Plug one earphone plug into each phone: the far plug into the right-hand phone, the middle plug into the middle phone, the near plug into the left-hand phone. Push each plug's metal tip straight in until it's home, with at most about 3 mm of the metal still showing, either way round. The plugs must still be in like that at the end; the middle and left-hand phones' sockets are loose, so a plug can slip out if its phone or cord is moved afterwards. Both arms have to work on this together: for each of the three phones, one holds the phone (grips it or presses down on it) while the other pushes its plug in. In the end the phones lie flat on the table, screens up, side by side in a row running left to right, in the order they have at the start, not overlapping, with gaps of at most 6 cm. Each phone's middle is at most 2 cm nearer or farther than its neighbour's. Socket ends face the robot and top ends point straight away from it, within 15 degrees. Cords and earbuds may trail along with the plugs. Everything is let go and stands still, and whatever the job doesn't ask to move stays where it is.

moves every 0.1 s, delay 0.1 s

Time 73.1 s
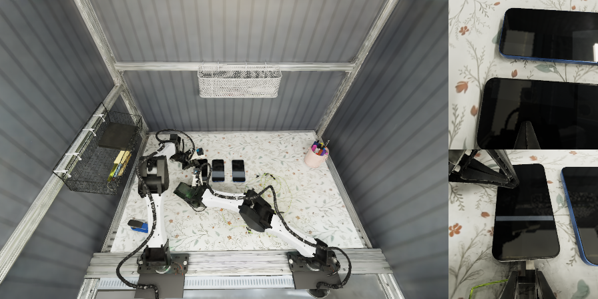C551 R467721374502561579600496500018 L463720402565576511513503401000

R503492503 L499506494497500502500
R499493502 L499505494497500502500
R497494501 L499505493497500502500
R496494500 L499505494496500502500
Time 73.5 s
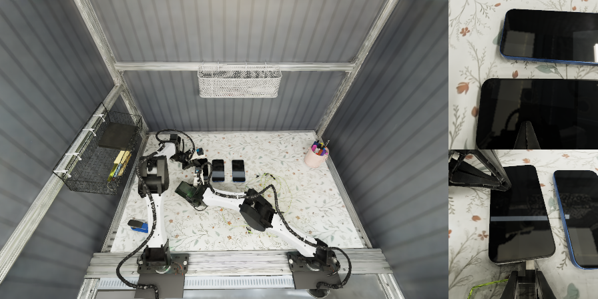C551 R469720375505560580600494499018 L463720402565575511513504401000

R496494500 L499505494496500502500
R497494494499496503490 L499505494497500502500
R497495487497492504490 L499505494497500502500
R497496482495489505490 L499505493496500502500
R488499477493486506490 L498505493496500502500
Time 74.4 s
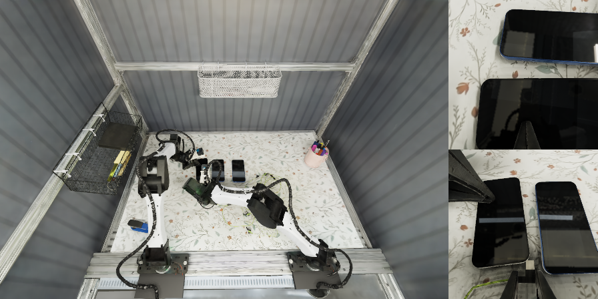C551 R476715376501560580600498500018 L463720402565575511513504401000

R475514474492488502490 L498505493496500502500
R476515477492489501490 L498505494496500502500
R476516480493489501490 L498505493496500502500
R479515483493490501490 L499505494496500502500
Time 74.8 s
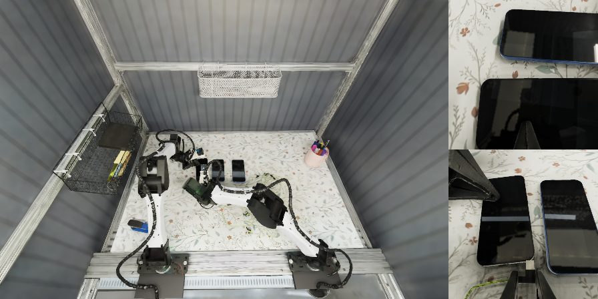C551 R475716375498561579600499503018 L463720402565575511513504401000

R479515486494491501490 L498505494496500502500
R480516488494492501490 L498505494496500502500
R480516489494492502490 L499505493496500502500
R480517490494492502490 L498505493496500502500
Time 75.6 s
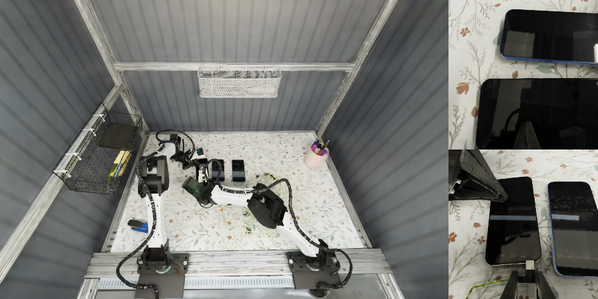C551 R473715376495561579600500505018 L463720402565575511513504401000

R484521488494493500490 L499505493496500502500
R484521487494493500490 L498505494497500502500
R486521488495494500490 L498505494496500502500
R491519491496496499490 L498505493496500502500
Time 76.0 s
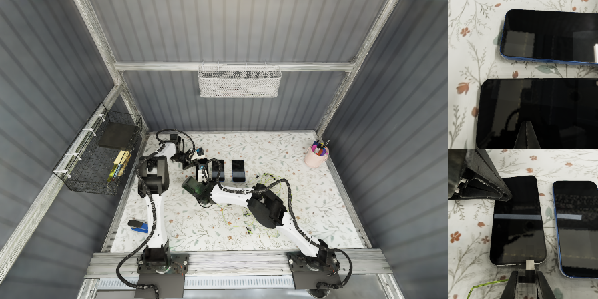C551 R471716376493563578600501508018 L463720402565575511513504401000

R493512492497497499490 L498505493496500502500
R494503494 L498505494496500502500
R496497496 L498505493496500502500
R499497498 L498505494496500502500
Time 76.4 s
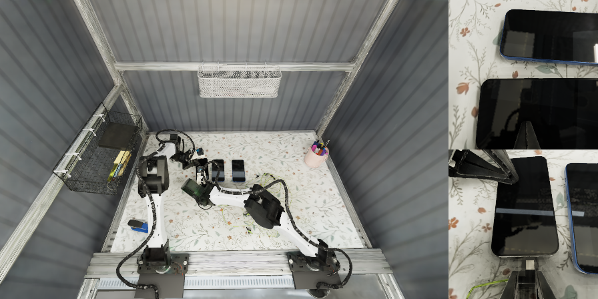C551 R469721374491565575599501511018 L463720402565575511513504401000

R502498499 L499505493496500502500
R503498500 L499505494496500502500
R503499500 L498505494496500502500
R502499501 L498505493496500502500
R502499501 L498505494496500502500
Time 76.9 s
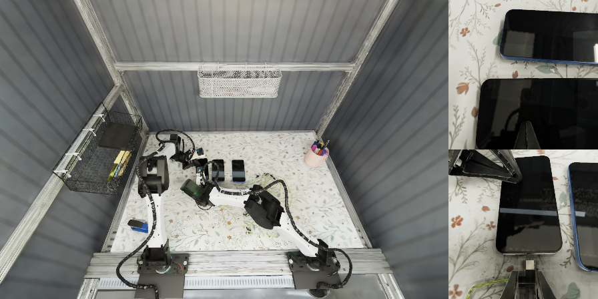C551 R469720373491565575599501511018 L463720402565575511513504401000

R502498501 L498505493496500502500
R501498501 L498505494497500502500
R501498501 L498505494497500502500
R501498501 L498505493496500502500
R501498501 L498505493496500502500
R501498501 L498505494497500502500
R501498501 L499505493496500502500
R501498501 L498505493496500502500
R501498501 L498505493496500502500
R501498501 L498505494497500502500
R501498502 L498505494496500502500
R501498504 L498505493496500502500
R500498505 L498505493496500502500
R500498505 L498505493496500502500
R499497505 L498505494497500502500
R498497505 L498505494496500502500
R498497506 L499505493496500502500
R499498506 L498505493496500502500
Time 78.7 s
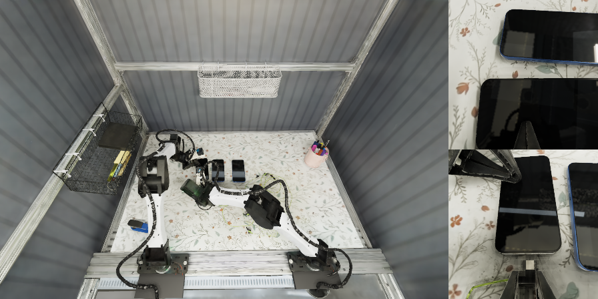C551 R469720373491565575599501511018 L463720402565575511513504401000

R500500505 L498505493496500502500
R500501505 L498505493496500502500
R500501505 L498505494496500502500
R500501505 L499505493496500502500
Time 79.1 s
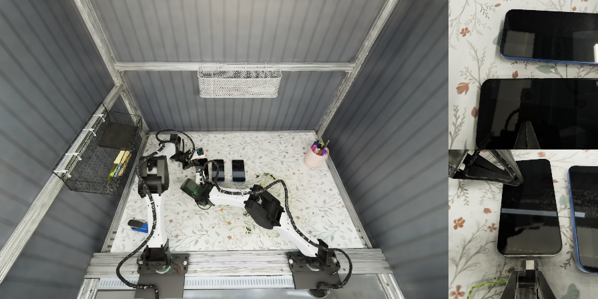C551 R469719374491565575599501511018 L463720402565575511513504401000

R501503503 L498505494497500502500
R501505501 L499505493496500502500
R500506500 L498505493496500502500
R500506499 L498505494497500502500
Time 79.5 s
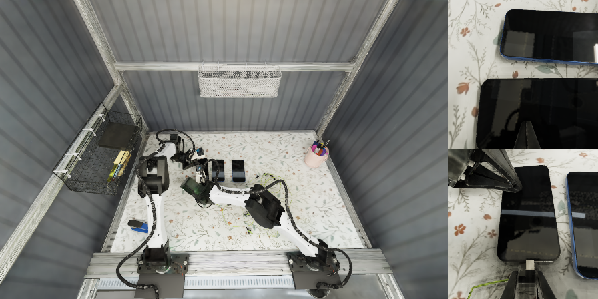C551 R469718375491565576599501511018 L463720402565575511513504401000

R500506499 L498505494497500502500
R500506499 L498505493496500502500
R500505499 L498505493496500502500
R500504499 L498505493496500502500
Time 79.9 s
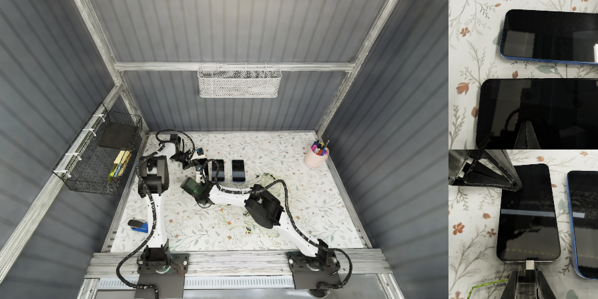C551 R469719375491565576599501511018 L463720402565575511513504401000

R500503499 L499505494497500502500
R500503499 L498505494496500502500
R500503499 L498505494496500502500
R500503499 L499505494497500502500
R499503499 L498505493496500502500
R499502499 L498505493496500502500
R500502499 L499505493496500502500
R500502499 L498505494496500502500
R500502499 L498505494496500502500
R500502499 L498505494497500502500
R500502499 L498505494497500502500
R500502499 L498505494496500502500
R500502499 L498505493496500502500
R500500496 L499505493496500502500
R500498493500499499490 L498505493496500502500
R501498489499499498490 L498505493496500502500
R502498487 L499505493496500502500
R502498484499499497490 L498505494497500502500
R503498485499499497490 L498505494497500502500
R503498485499499497490 L498505494496500502500
R502497490 L498505493496500502500
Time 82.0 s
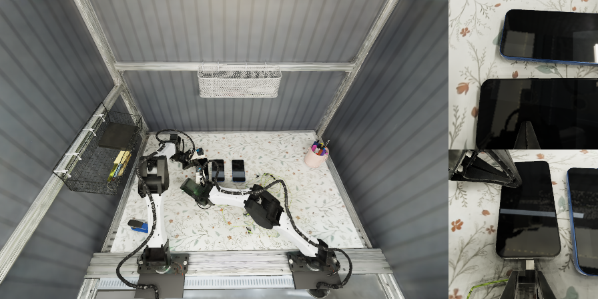C551 R469720374492565575599499511018 L463720402565575511513504401000

R500493497 L498505494497500502500
R500494500 L498505494496500502500
R500495501 L498505493496500502500
R500495502 L498505494496500502500
R499496503 L498505494497500502500
R499496503 L498505494497500502500
R498496502 L498505493496500502500
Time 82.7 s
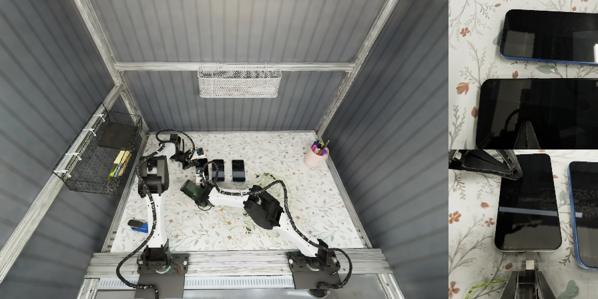C551 R469721373492566575599498512018 L463720402565575511513504401000

R498496501 L498505494496500502500
R499496501 L498505494497500502500
R499496501 L499505493497500502500
R499496501 L498505493496500502500
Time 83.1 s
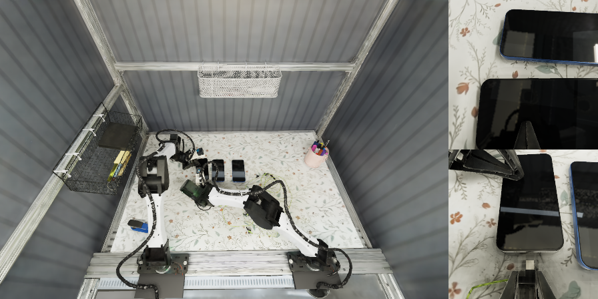C551 R469721373492566575599499512018 L463720402565575511513504401000

R499496501 L498505493496500502500
R500496501 L498505493496500502500
R500496501 L498505494496500502500
R500497501 L498505494496500502500
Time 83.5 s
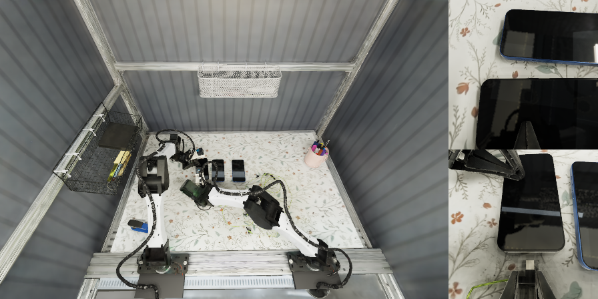C551 R468721373492566575599498512018 L463720402565575511513504401000

R501497501 L498505493497500502500
R500497501 L499505494497500502500
R500497501 L498505493496500502500
R500497501 L498505493496500502500
R500497501 L498505494497500502500
R500497501 L498505493496500502500
R500497501 L498505493496500502500
R500497501 L498505493496500502500
R500497501 L498505494496500502500
R500497501 L498505494497500502500
R500498500 L498505494497500502500
R500497501 L498505493496500502500
R500498501 L499505493496500502500
R500497500 L499505494497500502500
R500498500 L498505494496500502500
R500498500 L498505494496500502500
R500498500 L498505493496500502500
R500498501 L498505494497500502500
R500498502 L499505494497500502500
R500498503 L498505493496500502500
R500498504 L498505493496500502500
R500498504 L498505493496500502500
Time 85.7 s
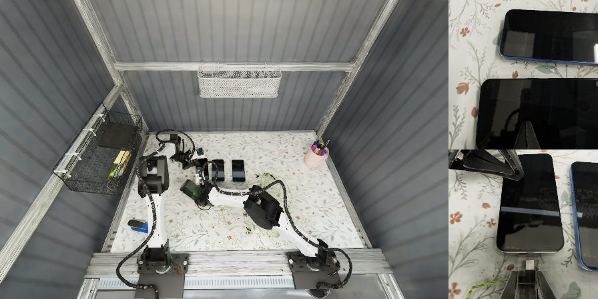C551 R469721373492566575599498512018 L463720402565575511513504401000

R499497503 L498505493496500502500
R499497503 L498505494497500502500
R498497502 L498505494497500502500
R498498501 L499505493496500502500
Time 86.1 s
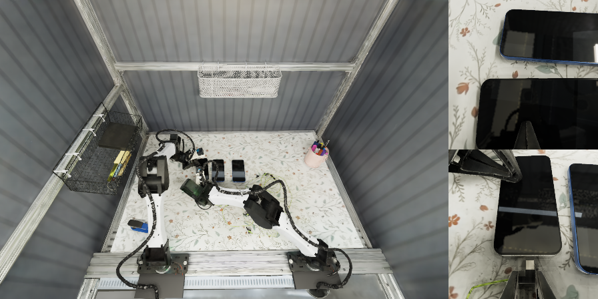C551 R469721374492566575599498512018 L463720402565575511513504401000

R498498501 L498505493496500502500
R499498501 L498505494497500502500
R499498501 L499505493496500502500
L498505494496500502500
L498505494496500502500
L498505494497500502500
L498505493497500502500
L498505493496500502500
R499500500 L498505493496500502500
R498500501499499501490 L499505494497500502500
R498500501 L498505494497500502500
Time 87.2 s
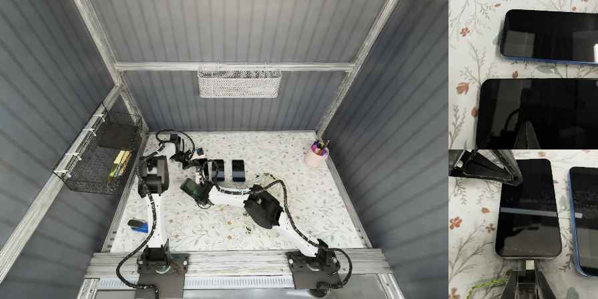C551 R469720374492566575599498512018 L463720402565575511513504401000

R498502501 L498505493496500502500
R498502501 L498505494496500502500
R498502501 L498505493496500502500
R498502501499499501490 L498505494497500502500
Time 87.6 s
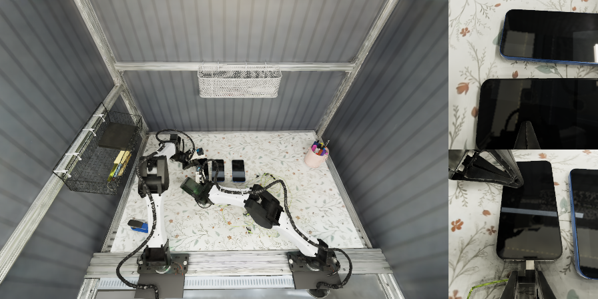C551 R469720375491566575599499513018 L463720402565575511513504401000

R498503502 L499505493496500502500
R499503502 L498505493496500502500
R499502502 L498505494497500502500
R499503502 L499505493496500502500
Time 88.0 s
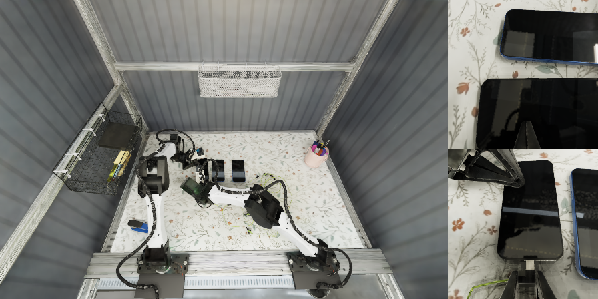C551 R468720375491566574599499513018 L463720402565575511513504401000

R499502502 L499505493496500502500
R499502502 L498505493496500502500
R499502501 L498505494497500502500
R499502501 L498505493496500502500
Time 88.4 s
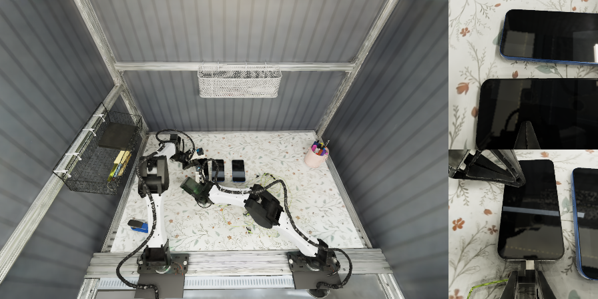C551 R468720375490566574599499514018 L463720402565575511513504401000

R499502501 L498505493496500502500
R499501501 L498505493496500502500
R500501501 L498505493496500502500
R500501501 L499505493496500502500
R500502501 L498505493496500502500
R499501501 L498505494496500502500
L498505494497500502500
L498505493496500502500
L498505494496500502500
R501501500 L498505494497500502500
L498505494497500502500
R502502500 L498505493496500502500
R503503501 L498505493496500502500
R503503501 L498505493496500502500
R503503501 L498505494497500502500
R503504501 L498505494497500502500
R503503501 L499505493496500502500
R503503501 L499505493496500502500
R503503501 L498505494497500502500
R503503501 L498505494496500502500
R503503501 L498505493496500502500
R503503501 L498505494497500502500
R503503501 L498505493496500502500
R503503501 L499505493496500502500
R508504502500501498490 L498505494497500502500
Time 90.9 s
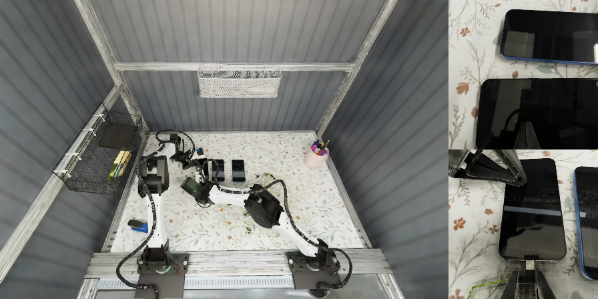C551 R468720375490567574599500514018 L463720402565575511513504401000

R512506503500502496490 L498505494496500502500
R516507504500503494490 L498505493496500502500
R519508504500504493490 L499505494497500502500
R520508505500504492490 L498505493496500502500
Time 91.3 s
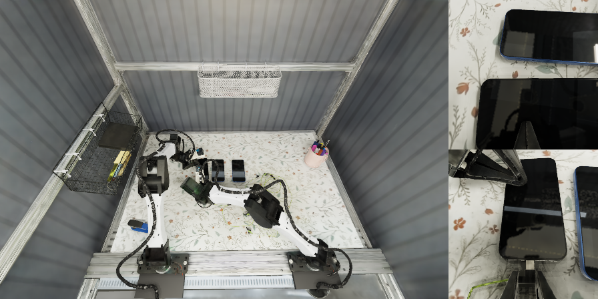C551 R468720375489566574599500514018 L463720402565575511513504401000

R520508504500504493490 L498505494497500502500
R520508504500504493490 L498505494497500502500
R517507504500503494490 L498505494496500502500
R514506503500502495490 L498505493496500502500
R513506503500502495490 L498505494497500502500
R510504502500502496490 L499505494497500502500
R508503502500501497490 L498505493496500502500
R508503502 L498505494496500502500
R508503502 L498505494497500502500
R508503502 L499505494497500502500
R508503502 L498505493496500502500
R508503502 L498505493496500502500
R507503501 L498505493496500502500
R507503501 L498505494497500502500
R507503502 L498505494497500502500
R507503502 L498505493496500502500
R508501502 L498505493496500502500
R508499501 L498505494497500502500
R508498500 L498505494497500502500
R508497499 L498505494497500502500
R508497499 L498505493496500502500
R508497498 L498505493496500502500
R508497498 L498505494497500502500
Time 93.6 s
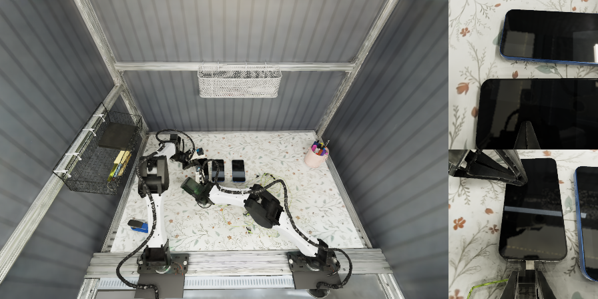C551 R468721375489566574599500514018 L463720402565575511513504401000

R508497497 L498505494497500502500
R507498496 L498505493496500502500
R507498496 L498505494496500502500
R506498496499501497490 L498505494497500502500
R506498495499501497490 L498505493496500502500
R506499495499501497490 L498505493496500502500
R505499495499501497490 L498505494497500502500
R505499494499501497490 L498505494497500502500
R505499494499501497490 L498505493496500502500
R505499494499501497490 L498505493496500502500
R505499494499501497490 L498505494497500502500
R505499493499501497490 L498505493496500502500
R505499493499501497490 L498505493496500502500
R504500494499501497490 L499505494497500502500
R504499494 L498505494497500502500
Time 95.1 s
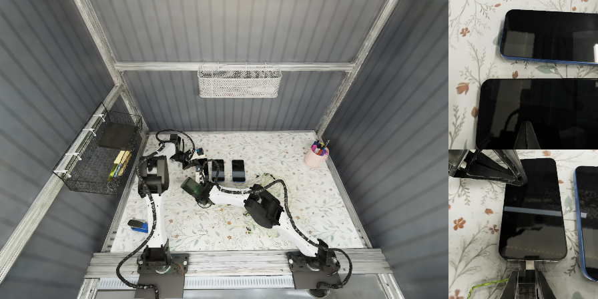C551 R468721375489566574599501514018 L463720402565575511513504401000

R503499496 L498505493496500502500
R500499498 L498505493496500502500
R496497500 L498505493496500502500
R495497501 L498505494497500502500
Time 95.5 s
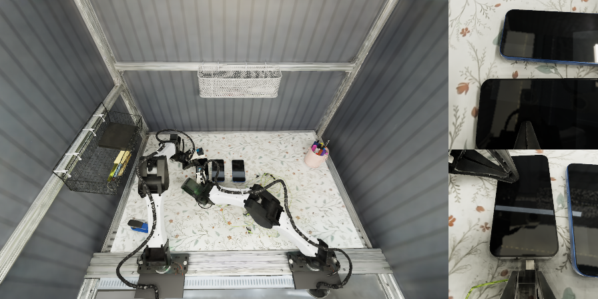C551 R470721374493567574599498512018 L463720402565575511513504401000

R494497503 L498505494497500502500
R493497504 L499505493496500502500
R500500500500500500490 L498505494496500502500
R500500500 L498505494496500502500
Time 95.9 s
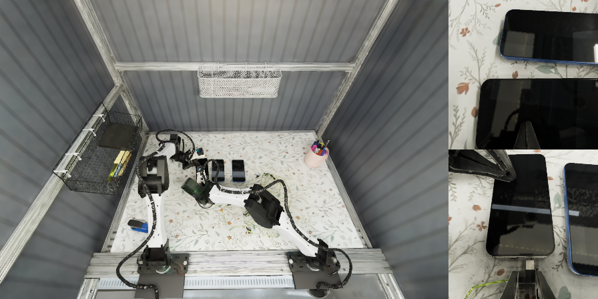C551 R471721374495567574599495511018 L463720402565575511513504401000

L498505494497500502500
R498500500 L498505494497500502500
R497500500 L499505493496500502500
R497500499 L498505493496500502500
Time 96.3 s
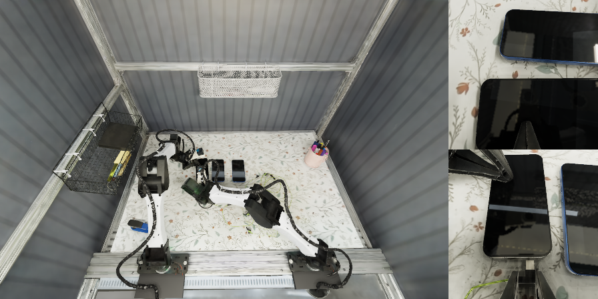C551 R472721375495567574599495511018 L463720402565575511513504401000

R497500499 L498505494497500502500
R497500500 L498505493496500502500
R497500499 L498505493496500502500
R497500499 L498505494497500502500
R497500500 L498505493496500502500
R497500499 L498505493496500502500
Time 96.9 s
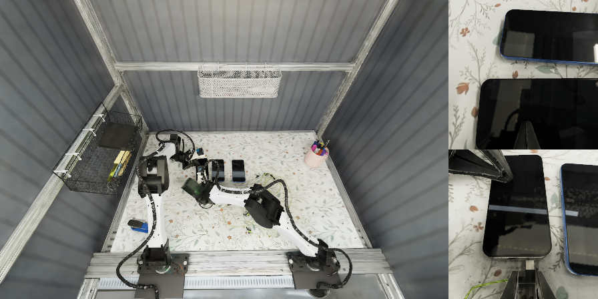C551 R472721375495567574599496511018 L463720402565575511513504401000

R497500500 L498505494497500502500
R497500500 L498505493496500502500
R497500500 L498505494496500502500
R497500500 L498505494497500502500
R497500500 L498505494497500502500
R498500500 L498505493496500502500
R497500500 L499505493496500502500
R497500500 L498505493496500502500
R498500500 L498505494497500502500
R497500500 L498505494497500502500
R498500500 L498505494496500502500
R497491494500500500490 L498505493496500502500
R496483488500501500490 L498505494497500502500
R495483482501502500490 L498505494497500502500
R495484481501503500490 L498505493496500502500
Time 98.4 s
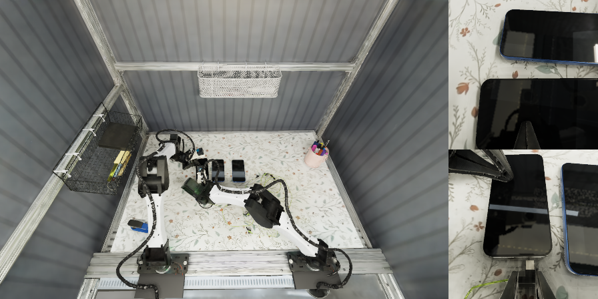C551 R472721374495567574599495511018 L463720402565575511513504401000

R494484482503502500490 L498505493496500502500
R495484486503502500490 L498505494497500502500
R498484493504502500490 L498505494497500502500
R500486500504503500490 L498505493496500502500
